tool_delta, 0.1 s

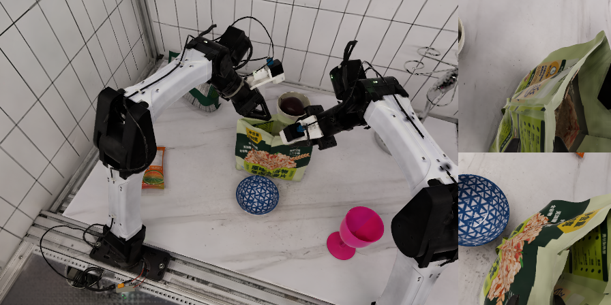R 162 605 437, -62 77 12, -32 -39 87, 24. L 95 598 514, 69 71 -11, 20 -34 -92, 24. Camera 808, 1 84 55, 100 -1 0

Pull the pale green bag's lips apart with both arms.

R509513482495504502501 L507509487497503500501
